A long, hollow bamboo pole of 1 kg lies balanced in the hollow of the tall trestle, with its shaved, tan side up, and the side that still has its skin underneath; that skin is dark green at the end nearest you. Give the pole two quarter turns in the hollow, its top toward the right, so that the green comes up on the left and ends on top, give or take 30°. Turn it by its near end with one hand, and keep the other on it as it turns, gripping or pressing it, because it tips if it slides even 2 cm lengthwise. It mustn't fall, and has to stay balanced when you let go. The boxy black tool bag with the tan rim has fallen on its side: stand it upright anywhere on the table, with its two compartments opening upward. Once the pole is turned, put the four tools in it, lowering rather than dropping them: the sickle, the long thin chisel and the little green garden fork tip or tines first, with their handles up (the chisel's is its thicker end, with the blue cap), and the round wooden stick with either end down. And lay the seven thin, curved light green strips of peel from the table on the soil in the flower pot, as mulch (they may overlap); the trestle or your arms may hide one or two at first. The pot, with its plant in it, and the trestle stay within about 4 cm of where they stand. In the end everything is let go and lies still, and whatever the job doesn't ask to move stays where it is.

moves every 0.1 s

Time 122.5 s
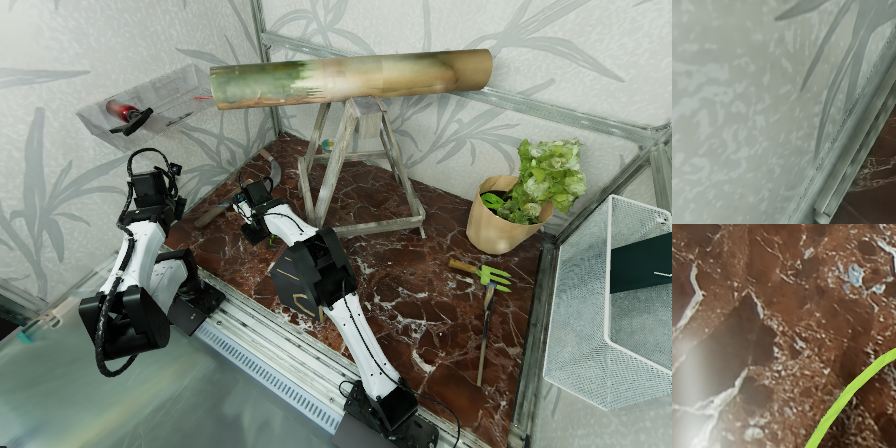C551 R435682388451582530566513574005 L374657400457553573584554510022

R533404465486532509500
R537415461486533508500
R541437459485532507500
R544452458484532505500
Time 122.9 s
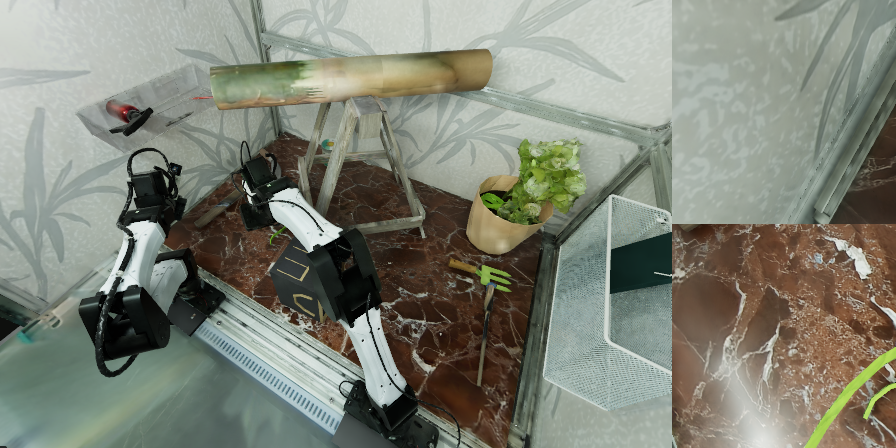C551 R443658380452581534581526552005 L374657400457553573584554510022

R547460459485532505500
R550460460486532505500
R550462464489530505500
R549464469492528504500
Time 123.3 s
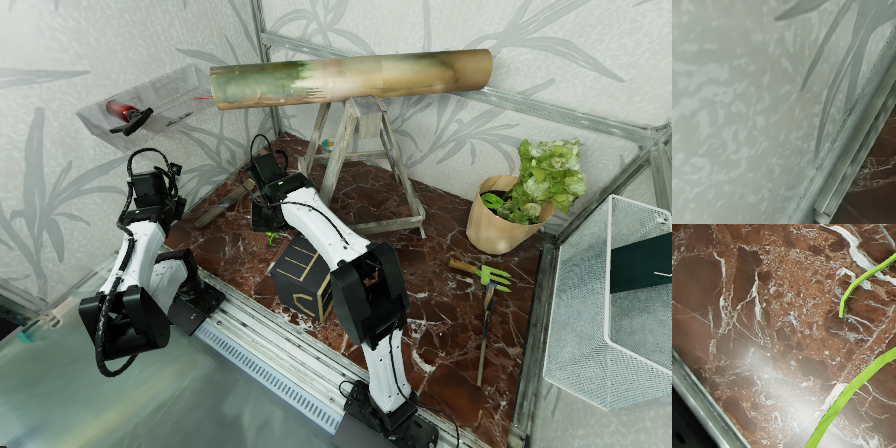C551 R457646367459585534591536520005 L374657400457553573584554510022

R548472473494527503500
R546478474494526502500
R548481475495525502500
R550481478496526501500
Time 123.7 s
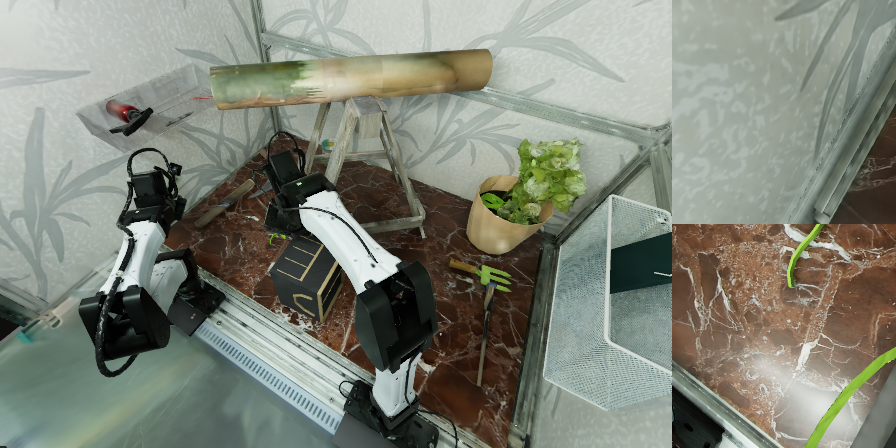C551 R467641361465586537592538499005 L374657400457553573584554510022

R557481480498527500500
R561481482499529500500
R570482487500531498500
R576482492502533497500
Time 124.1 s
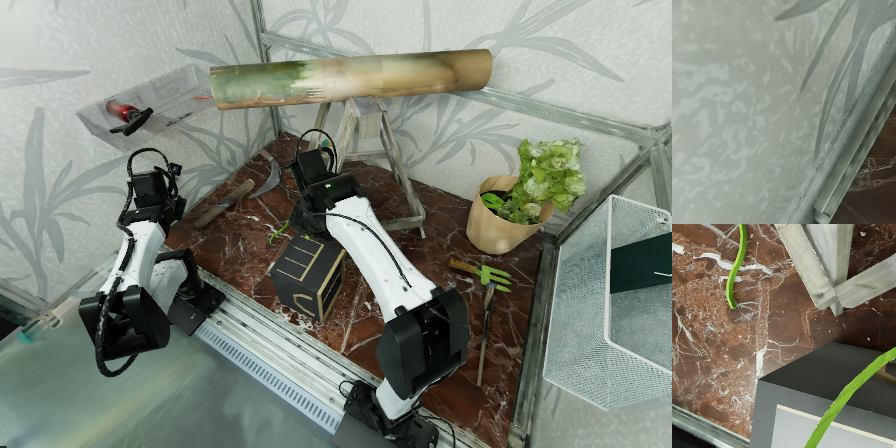C551 R484636357475587543588539473005 L374657400457553573584554510022

R582483501504534496500
R585484506506534494500
R586483513507533494500
R584482517508532493500
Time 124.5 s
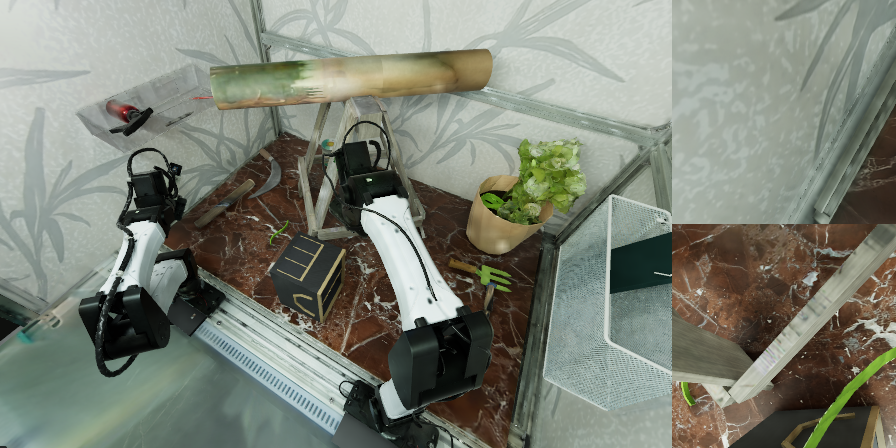C551 R513632363496586551573537443005 L374657400457553573584554510022

R583480522510532494500
R581477527512532495500
R580480531514533497500
R580483532515533498500
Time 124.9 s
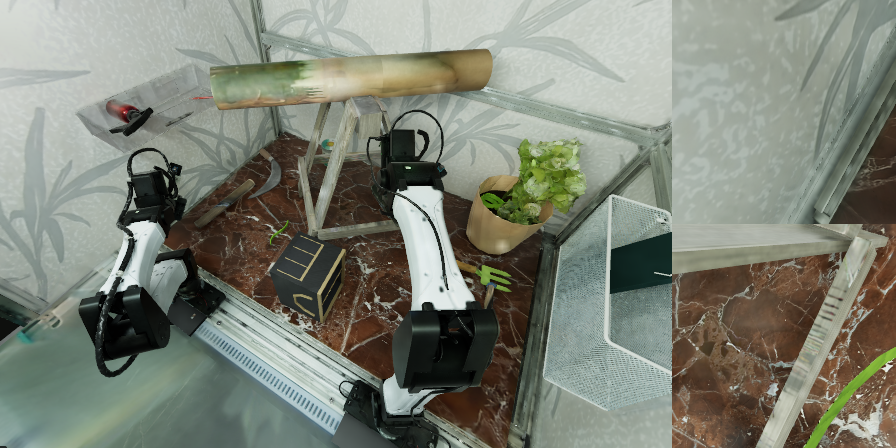C551 R538628371517581556552541425005 L374657400457553573584554510022

R580483530516534499500
R581481530518534499500
R582480527519535500500
R583481525520535500500
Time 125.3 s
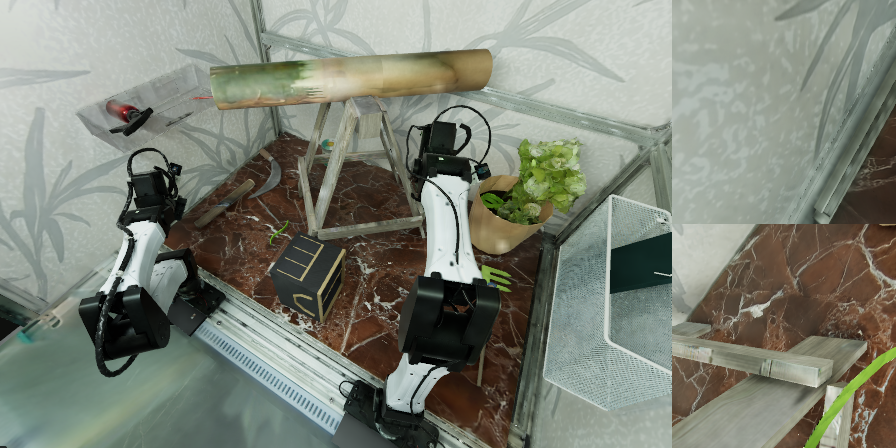C551 R563627380535575556523551417005 L374657400457553573584554510022

R584483521521534500500
R584484519521534500500
R582487515520532500500
R580487513520530499500
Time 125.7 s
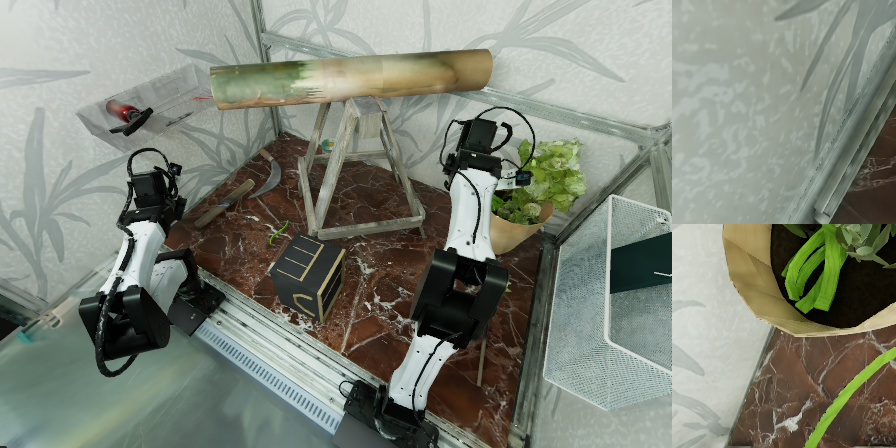C551 R586628386549569553498562422005 L374657400457553573584554510022

R571491509517526499500
R564492507515523499500
R555495508511518499500
R549499508508515499500
